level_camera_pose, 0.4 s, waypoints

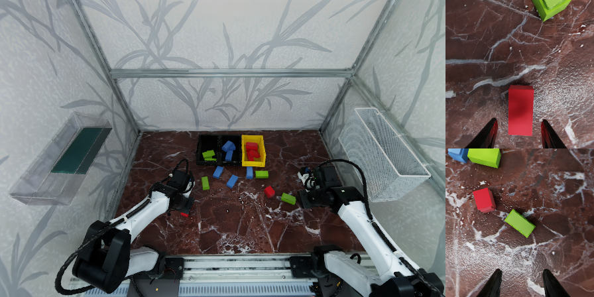R 330 746 353, -9 91 41, 98 0 22, 41. L -164 822 354, 9 96 25, 94 0 -34, 46. Camera 884, 0 77 64, 100 0 0
R582687338491591541598500522041 L459705338509596525594500466046

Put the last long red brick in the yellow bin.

R582687338491591541598500522040 L460718341508597524594500466047
